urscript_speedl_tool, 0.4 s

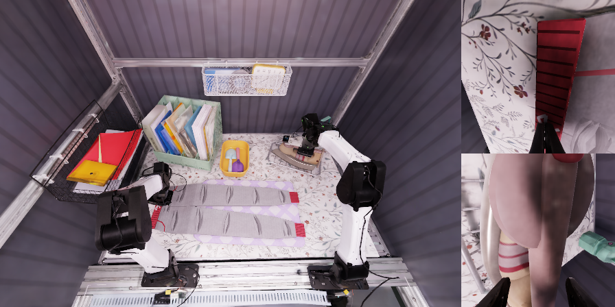R 380 675 577, 21 89 42, 33 -46 82, 55. L -343 770 325, -39 92 2, 92 39 -4, 0. Camera 798, 0 78 63, 100 0 0

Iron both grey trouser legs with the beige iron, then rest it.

speedl(in_tool([0.000, 0.000, 0.021, -0.01, -0.01, 0.00]), a=5) # right
rq_move(94) # right
speedl(in_tool([0.000, 0.000, 0.000, 0.00, 0.00, 0.00]), a=5) # left
rq_move(255) # left
